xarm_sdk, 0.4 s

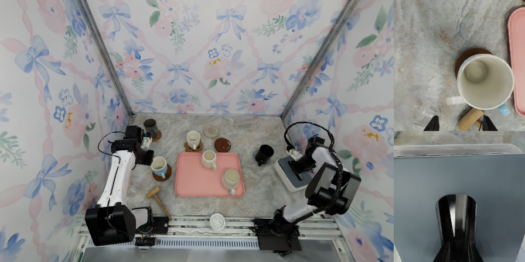R 266 -468 83, 11 -11 -99, 29 -95 14, 20. L 256 320 185, 32 -4 -95, -12 -99 0, 39. Camera -133 79 902, 63 0 -78, 1 -100 1
right.set_servo_cartesian([266.0, -468.0, 82.6, 172.2, -4.4, 17.3])
right.set_gripper_position(184)
left.set_servo_cartesian([256.4, 320.1, 185.2, 179.8, -18.7, -7.0])
left.set_gripper_position(358)

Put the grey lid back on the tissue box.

right.set_servo_cartesian([260.4, -462.8, 66.8, 175.9, -2.2, 16.6])
right.set_gripper_position(232)
left.set_servo_cartesian([256.2, 320.1, 185.2, 179.8, -18.6, -7.0])
left.set_gripper_position(367)
